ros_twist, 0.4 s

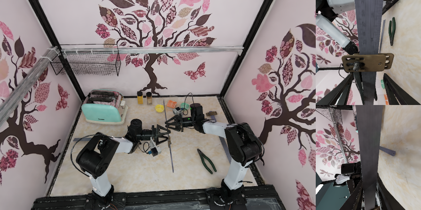R 348 -22 165, 1 98 -20, -3 -20 -98, 27. L 271 -13 170, 1 -100 -8, -3 7 -100, 65. Camera -147 64 889, 67 -3 -74, -3 -100 2

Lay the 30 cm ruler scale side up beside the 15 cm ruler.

right_twist: {linear: {x: 0.000, y: 0.000, z: 0.000}, angular: {x: 0.00, y: 0.00, z: 0.00}}
right_gripper: {position: 0.000}
left_twist: {linear: {x: 0.001, y: 0.000, z: 0.001}, angular: {x: 0.00, y: 0.00, z: 0.00}}
left_gripper: {position: 0.066}
